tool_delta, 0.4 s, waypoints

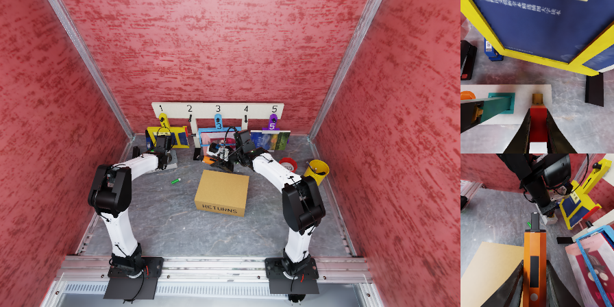R -71 677 504, -84 52 19, 11 -19 98, 28. L -324 803 626, -15 76 63, 97 0 23, 20. Camera 881, 0 77 63, 100 0 0

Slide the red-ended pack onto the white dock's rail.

R500500500500500500472 L519497492501507498480
